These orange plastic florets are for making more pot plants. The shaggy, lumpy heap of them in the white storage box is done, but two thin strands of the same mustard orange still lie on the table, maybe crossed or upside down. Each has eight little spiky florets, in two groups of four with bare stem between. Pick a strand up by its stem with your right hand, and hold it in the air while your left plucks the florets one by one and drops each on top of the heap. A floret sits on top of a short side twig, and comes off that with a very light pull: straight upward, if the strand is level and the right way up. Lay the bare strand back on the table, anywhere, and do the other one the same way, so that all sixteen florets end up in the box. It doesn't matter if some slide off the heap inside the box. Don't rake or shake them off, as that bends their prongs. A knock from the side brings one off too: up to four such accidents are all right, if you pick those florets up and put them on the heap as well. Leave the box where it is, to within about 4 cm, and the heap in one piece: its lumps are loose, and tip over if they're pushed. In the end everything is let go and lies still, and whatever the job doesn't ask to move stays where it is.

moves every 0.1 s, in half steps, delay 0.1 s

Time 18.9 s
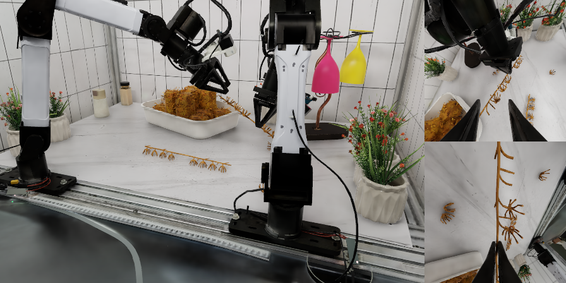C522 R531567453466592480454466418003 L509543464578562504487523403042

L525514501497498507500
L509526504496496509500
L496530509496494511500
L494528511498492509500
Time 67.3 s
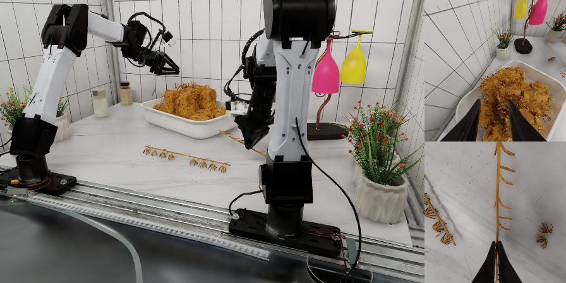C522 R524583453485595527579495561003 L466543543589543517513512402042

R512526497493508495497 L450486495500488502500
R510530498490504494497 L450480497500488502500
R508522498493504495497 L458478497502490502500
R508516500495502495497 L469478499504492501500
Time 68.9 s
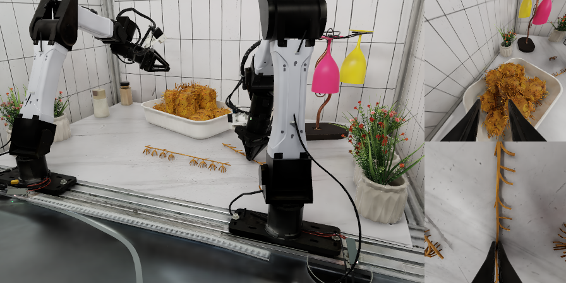C522 R526591452488598518583500555003 L458540541587544523519512403042

L502504500
L502504500
L502504500
L502504500
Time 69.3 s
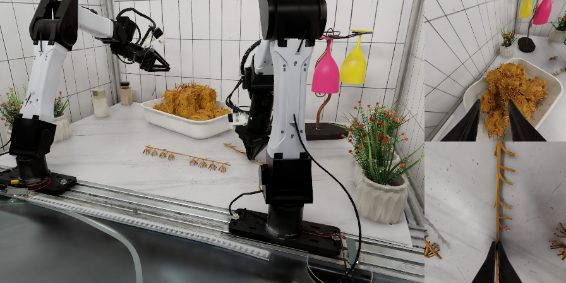C522 R526591453489598518583499555003 L458540542587544523519512403042

L502504500
L500504500
L502504500
L502504500
L502504500
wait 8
R500500498500500500521
R500498498500500500521
R500482500506500501516
R500466500511500502500
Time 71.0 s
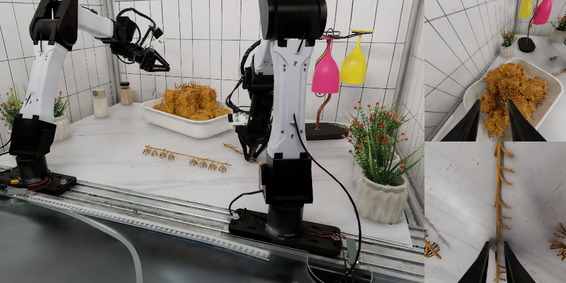C522 R526591453489598518583499556023 L458540542587544523519512403042

R512450508515514503520
R523438513517528504520
R541452520516542507511
R555466527514550509500
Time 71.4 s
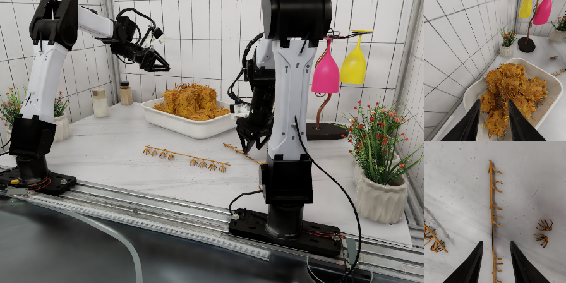C522 R528584455489596526586496551042 L458540542587544523520512403042

R565480537516552509500
R568484549520552508500
R567488555522550507500
R563494554520546508500
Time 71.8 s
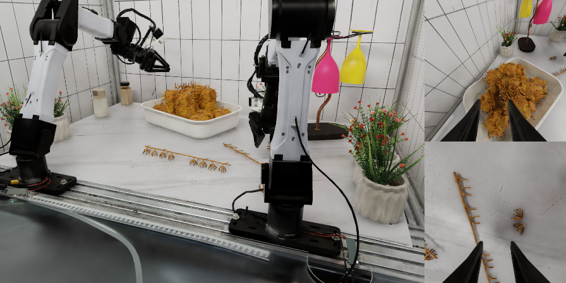C522 R537582459493594534596497528043 L458541542587544523519512403042

R551498546518538506500
R532510534509526504500
R516516527502514502500
R509522521498508500500
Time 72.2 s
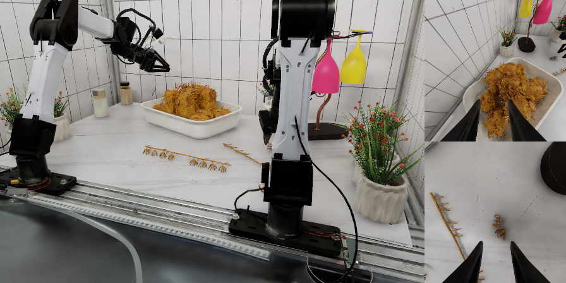C522 R544583463496592539599499512043 L458541542587544523519512403042

R508520517498506500500
R507516513
R507514513500506500500
R507514513500504500500
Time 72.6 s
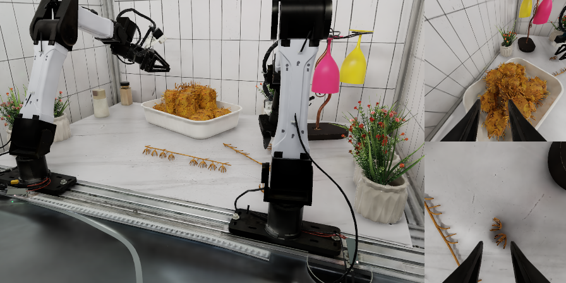C522 R544587465496593536599500511043 L458541542587544523519512403042

R507514513498504498500
R505516513
R506510511
R506506509
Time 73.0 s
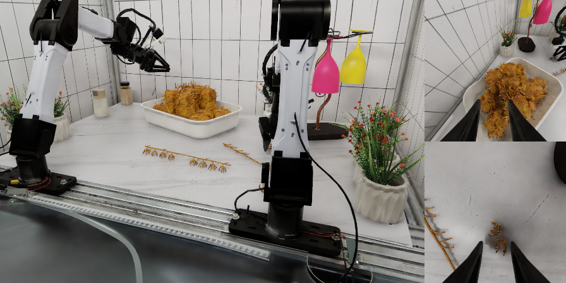C522 R544590465495594534599501511043 L458541542587544523519512403042

R506500509
R506500509
R506500507
R506500507
R504500507
R503500505
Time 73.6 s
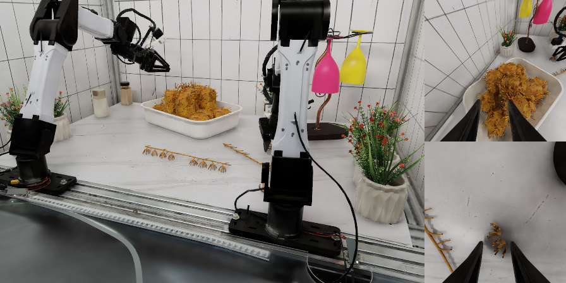C522 R544590466496594535600500510043 L458541542587544523519512403042

hold
hold
hold
hold
